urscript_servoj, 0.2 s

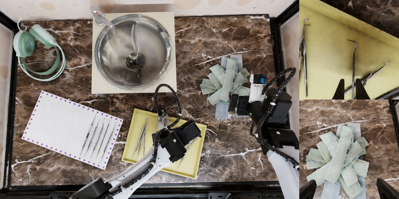R joints -5 89 54 -16 -3 -5, 401 -332 115, 63 0 -78, 1 -100 1, 94. L joints -57 128 97 -59 -5 -66, 245 -43 30, 8 4 -100, 16 -99 -3, 16. Camera 282 2 885, 13 1 -99, -1 -100 -2
servoj([-0.0875, 1.5465, 0.9364, -0.2747, -0.0595, -0.0866]) # right
rq_move(0) # right
servoj([-0.9922, 2.2292, 1.7007, -1.0350, -0.0932, -1.1535]) # left
rq_move(212) # left

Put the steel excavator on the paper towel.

servoj([-0.9853, 2.2448, 1.6841, -0.9849, -0.0900, -1.1382]) # left
